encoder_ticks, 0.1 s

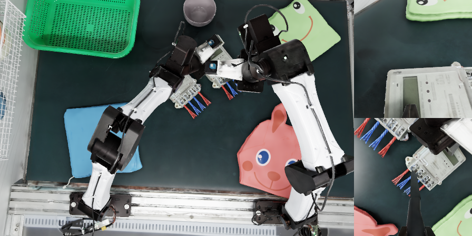R joints 25 124 134 -89 -2 -62, 401 -106 215, 17 11 -98, 99 -5 16, 18. L joints -29 135 94 4 21 16, 511 -40 64, 48 -67 -57, -82 -58 -1, 0. Camera 175 59 940, 13 1 -99, 4 -100 0
2331,3456,3576,1039,2028,1347,18,1721,3580,3114,2089,2284,2232,0

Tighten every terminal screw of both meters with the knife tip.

2331,3455,3574,1044,2029,1347,0,1722,3582,3107,2077,2284,2234,0
